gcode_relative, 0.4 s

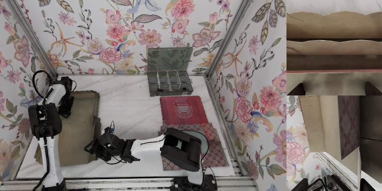R 182 177 100, 20 83 -53, -12 -51 -85, 70. L 480 370 21, 0 27 -96, 100 -1 0, 81. Camera -108 -28 900, 60 -8 -79, -11 -99 2

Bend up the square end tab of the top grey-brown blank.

T1 G91 G1 X0.3 Y10.5 Z3.8 A0.8 B-0.1 C-0.3 S70.1
T2 G91 G1 X0.0 Y0.0 Z0.4 A0.0 B0.0 C0.0 S80.2
